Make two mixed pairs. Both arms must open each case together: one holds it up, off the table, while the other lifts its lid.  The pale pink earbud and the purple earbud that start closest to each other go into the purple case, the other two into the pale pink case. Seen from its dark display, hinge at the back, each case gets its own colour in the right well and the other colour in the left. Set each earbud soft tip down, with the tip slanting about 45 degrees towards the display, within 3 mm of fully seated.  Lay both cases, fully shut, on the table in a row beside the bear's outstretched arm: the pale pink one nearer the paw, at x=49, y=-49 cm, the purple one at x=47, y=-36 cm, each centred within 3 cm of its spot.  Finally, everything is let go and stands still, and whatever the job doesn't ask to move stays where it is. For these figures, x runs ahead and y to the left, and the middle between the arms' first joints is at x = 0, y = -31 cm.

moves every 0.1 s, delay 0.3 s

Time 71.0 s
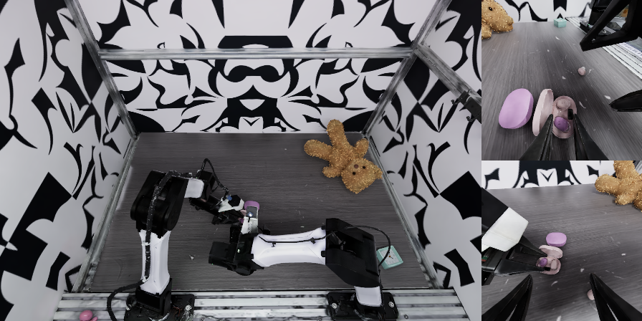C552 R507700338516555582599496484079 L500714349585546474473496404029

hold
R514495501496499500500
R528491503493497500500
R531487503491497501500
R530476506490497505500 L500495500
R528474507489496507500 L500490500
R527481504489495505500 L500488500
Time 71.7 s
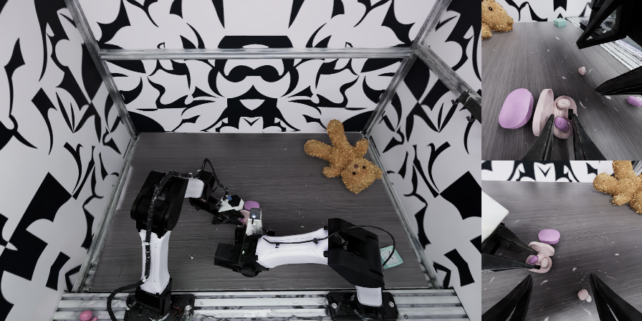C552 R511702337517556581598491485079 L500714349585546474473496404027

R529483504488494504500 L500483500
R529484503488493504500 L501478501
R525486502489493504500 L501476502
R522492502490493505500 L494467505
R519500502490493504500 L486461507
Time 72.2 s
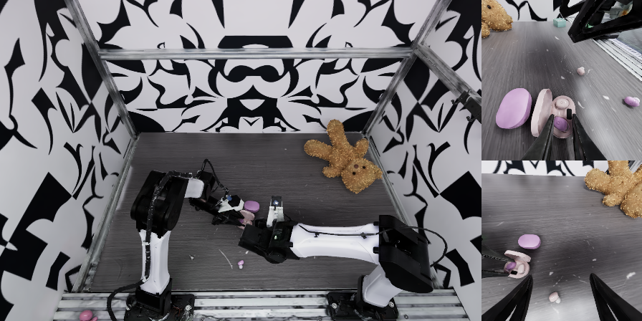C552 R528694340516566573599489488079 L500714348585546473473493404027

R498506499496497504500 L479460507501498503500
R472503498502501504500 L473464505500496506500
R451501497508504505500 L470469500498495509500
R459497501508505506500 L477479498498497509500
R464492503512508507500 L479485498498496511500
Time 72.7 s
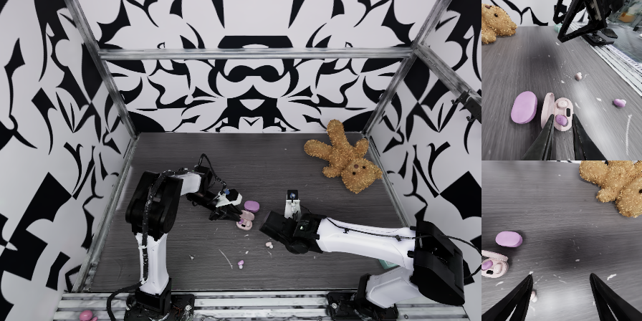C552 R538694340515573567599487493079 L497706349585546474475492404027

R466490504514510507500 L480488498497495514500
R456491504516511506500 L478487498497493516500
R467493502512508505500 L481488499498494514500
R470492502513509504500 L480490499497492514495
R470490502514510504500 L479493498495491515495
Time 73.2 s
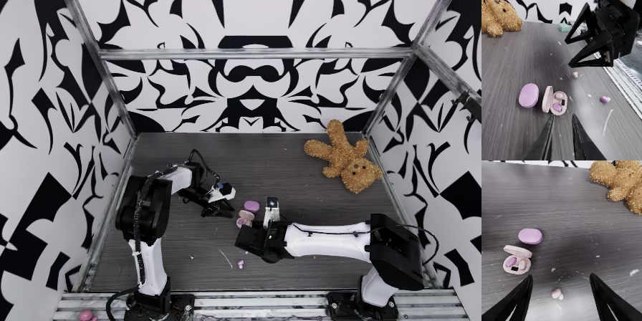C552 R522698339517567572599488488079 L491700349583550476481485403027

R459492502516510504500 L477492498495489517500
R472494500512507503500 L480493497496491514500
R479500500512507502500 L478493496495489515500
R480505502512508502500 L475494496494487517500
R477506503511507502500 L476494496494488516500
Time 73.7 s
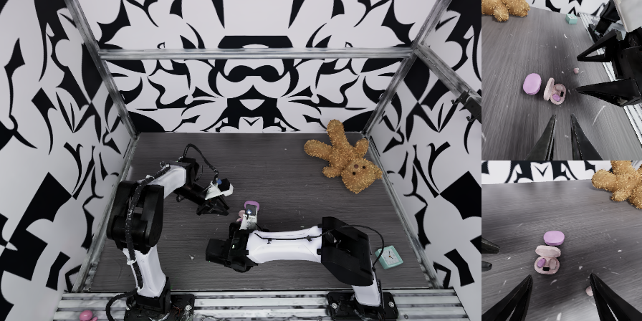C552 R507700338520559579598494479079 L487697350579558480491479403023

R487519501508504501500 L474492497495486518495
R498524500506502500500 L472492496494484519495
R500517502504502501500 L475494496495486517500
R500511502503501501500 L472493496495484517500
R499503502503501502500 L470494496495481519500
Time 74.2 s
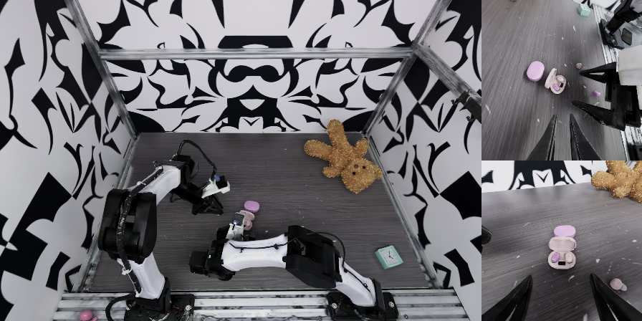C552 R497707337526550583596497472079 L481695349572568486508472404019

R499498502503500502500 L466492496495478520495
R500497502 L465490496495476521495
R500497502 L464490497496475520495
R500496502 L464492497495474520500
R499495502 L463492496496474520500
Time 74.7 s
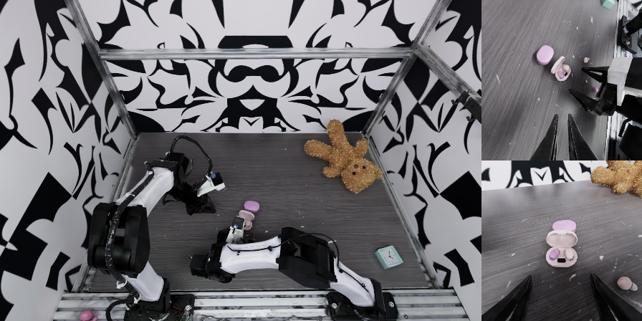C552 R498712337526549583596498471079 L474692348562578495531469410015

R499495502 L463491497497473519500
R500495502 L462491497499472519500
R500495502 L461490497500472518500
R500495502 L461490498501471518500
R500495502 L461490498502471517500
